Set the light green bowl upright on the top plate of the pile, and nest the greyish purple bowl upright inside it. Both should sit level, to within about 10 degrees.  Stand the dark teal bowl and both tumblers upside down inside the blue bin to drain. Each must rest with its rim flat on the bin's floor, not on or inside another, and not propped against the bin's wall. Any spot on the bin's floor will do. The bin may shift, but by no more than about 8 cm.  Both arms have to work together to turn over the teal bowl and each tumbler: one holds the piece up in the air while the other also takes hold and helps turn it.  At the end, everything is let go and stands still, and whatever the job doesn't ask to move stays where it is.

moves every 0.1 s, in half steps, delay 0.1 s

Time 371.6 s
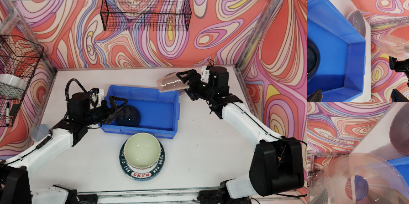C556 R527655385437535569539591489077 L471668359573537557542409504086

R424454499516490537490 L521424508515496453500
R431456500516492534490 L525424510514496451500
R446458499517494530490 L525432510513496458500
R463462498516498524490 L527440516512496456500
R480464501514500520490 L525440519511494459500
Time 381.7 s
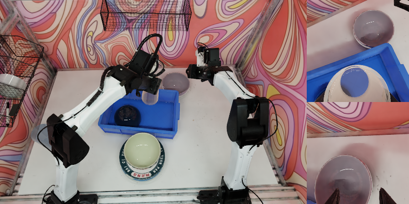C556 R548678418473568568596525513047 L500660382527578556590501456064

R509536478481500493500 L504492505
R508536476480500494500 L504494503
R509534478482500495500 L504498503
R508528479483500497500
R505520482488500499500
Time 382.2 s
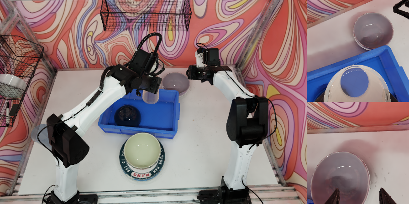C556 R549680417475571565597523513047 L500659382528577557590500457064

R504512489491500500500
R504506494
hold
hold
hold
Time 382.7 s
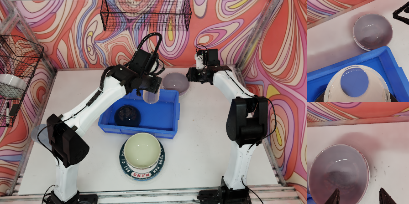C556 R549682415475575562597522512047 L501659382528577558590499457064

hold
R501510506503498492500 L500518496499500498490
R503520512504498485500 L500536491500500496490
R507544523502498477500 L501564484499500494490
R509564533503500474500 L499564480500502491490
R501570539506500480500 L506542488506502486490
